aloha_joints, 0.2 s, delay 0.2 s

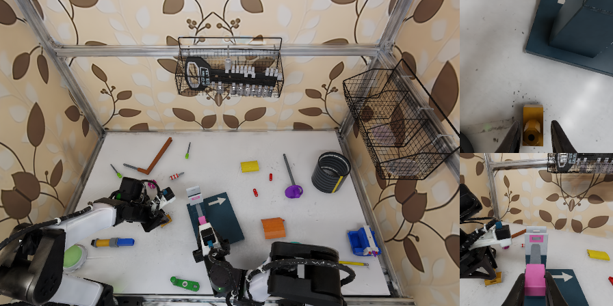R joints 80 101 26 78 59 -3, 200 18 175, 93 36 3, 36 -93 1, 19. L joints -12 85 39 -20 21 37, 284 180 47, 29 -43 -86, -81 -59 2, 29. Camera -112 -78 901, 63 3 -78, 2 -100 -2
[-0.210, 1.484, 0.679, -0.353, 0.363, 0.646, 0.32, 1.396, 1.768, 0.460, 1.354, 1.037, -0.051, 0.21]

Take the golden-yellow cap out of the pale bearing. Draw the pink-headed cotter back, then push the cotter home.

[-0.156, 1.355, 0.726, -0.536, 0.382, 0.699, 0.32, 1.396, 1.768, 0.460, 1.354, 1.037, -0.051, 0.00]
